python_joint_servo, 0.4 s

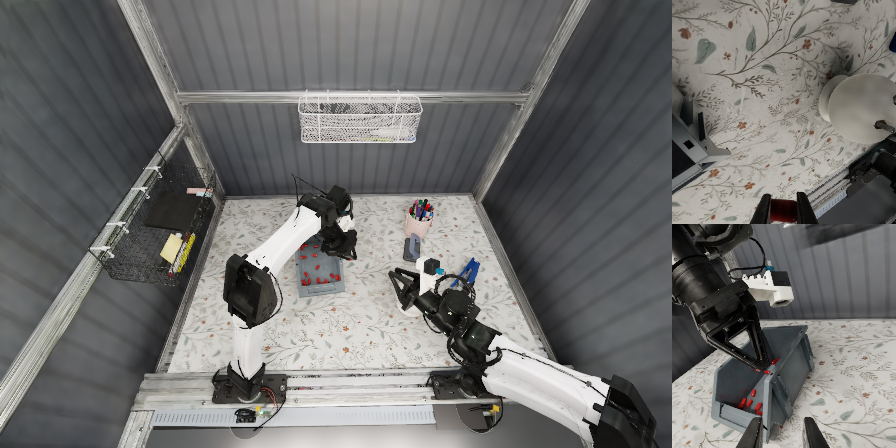R joints 44 41 14 25 8 18, 235 -104 218, 80 60 -5, 56 -77 -31, 24. L joints -33 113 111 -74 25 -22, 316 14 183, -7 -46 -88, -24 -85 46, 18. Camera -139 62 887, 64 0 -77, -2 -100 -1
right.servo_j([0.759, 0.719, 0.244, 0.437, 0.135, 0.306])
right.gripper.move(0.024)
left.servo_j([-0.582, 1.980, 1.929, -1.290, 0.432, -0.378])
left.gripper.move(0.018)

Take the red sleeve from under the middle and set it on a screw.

right.servo_j([0.828, 0.855, 0.247, 0.674, 0.171, 0.303])
right.gripper.move(0.023)
left.servo_j([-0.637, 1.936, 2.001, -1.278, 0.577, -0.422])
left.gripper.move(0.014)
